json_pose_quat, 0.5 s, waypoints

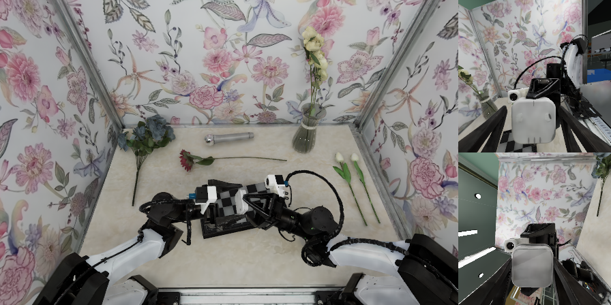R 195 13 281, 28 92 28, 15 24 -96, 57. L 193 26 291, 7 -98 19, -97 -11 -20, 77. Camera -123 48 880, 63 1 -78, 0 -100 -1
{"right": {"position": [0.195, 0.013, 0.281], "rotation": [0.785, -0.597, 0.069, -0.146], "gripper": 0.057}, "left": {"position": [0.193, 0.026, 0.291], "rotation": [0.465, 0.422, -0.478, 0.615], "gripper": 0.077}}

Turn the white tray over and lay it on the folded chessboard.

{"right": {"position": [0.194, 0.004, 0.278], "rotation": [0.778, -0.608, 0.063, -0.149], "gripper": 0.053}, "left": {"position": [0.168, 0.072, 0.285], "rotation": [0.465, 0.423, -0.478, 0.614], "gripper": 0.078}}
